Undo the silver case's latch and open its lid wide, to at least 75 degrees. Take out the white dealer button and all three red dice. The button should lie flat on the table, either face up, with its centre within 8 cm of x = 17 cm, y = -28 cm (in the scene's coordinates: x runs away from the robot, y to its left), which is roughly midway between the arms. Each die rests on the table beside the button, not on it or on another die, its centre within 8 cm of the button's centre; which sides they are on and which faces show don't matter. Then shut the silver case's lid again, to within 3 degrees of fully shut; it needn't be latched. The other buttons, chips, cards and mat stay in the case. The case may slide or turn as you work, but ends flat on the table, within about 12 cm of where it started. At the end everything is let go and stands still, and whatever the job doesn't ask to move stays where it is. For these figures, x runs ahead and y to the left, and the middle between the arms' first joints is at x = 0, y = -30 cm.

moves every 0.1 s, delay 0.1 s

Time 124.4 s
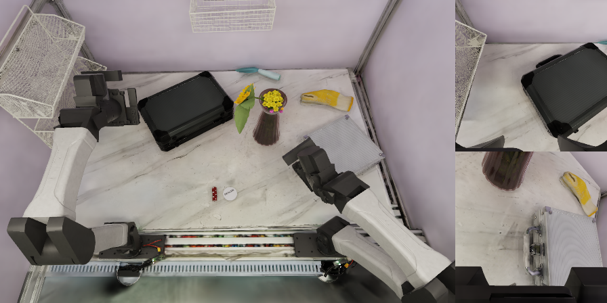C561 R568695336511573567579453539035 L418667373498567574600501502074

hold
hold
hold
hold
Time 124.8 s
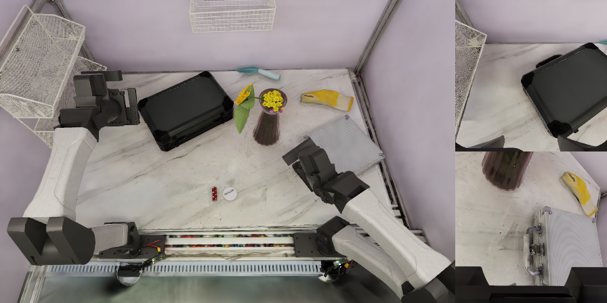C561 R568695336511573567579453539035 L418667373498567574600501502074

hold
hold
hold
hold
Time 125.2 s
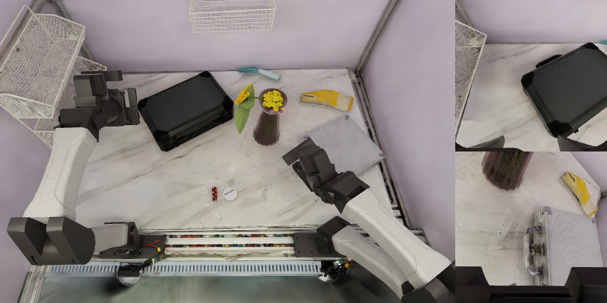C561 R568695336511573567579453539035 L418667373498567574600501502074

hold
hold
hold
hold
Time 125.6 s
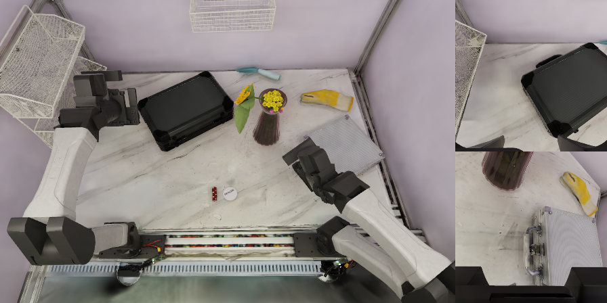C561 R568695336511573567579453539035 L418667373498567574600501502074

done
